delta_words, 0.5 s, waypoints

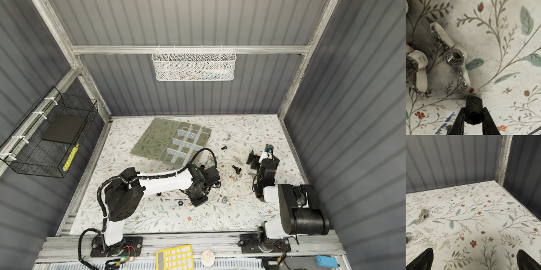R 293 763 501, 22 26 94, 97 4 -23, 94. L -33 844 300, 0 100 0, 50 0 -87, 20. Camera 874, 0 77 63, 100 1 0

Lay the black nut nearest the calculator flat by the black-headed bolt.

R right 0 L right 0 tipaway 0 open 17
